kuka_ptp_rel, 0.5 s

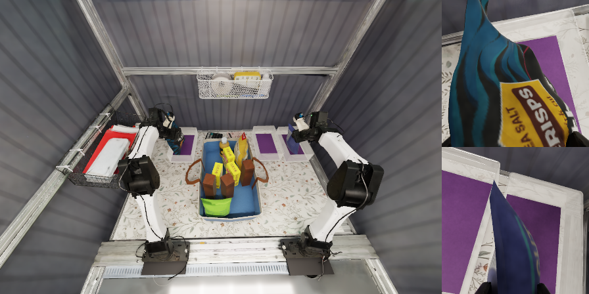R joints -11 110 96 -32 -6 -23, 525 -384 192, 68 -1 -73, 18 -96 19, 31. L joints 7 126 120 -47 9 17, 570 348 171, 60 -9 -80, -21 -98 -4, 78. Camera -50 61 797, 63 -1 -77, -2 -100 -1

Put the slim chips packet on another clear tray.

R: PTP_REL {A1 0.04, A2 0.01, A3 -0.23, A4 0.31, A5 0.21, A6 0.11}
R: GRIP(23.0)
L: PTP_REL {A1 -0.09, A2 -0.12, A3 -0.25, A4 0.23, A5 -0.18, A6 0.24}
L: GRIP(71.6)
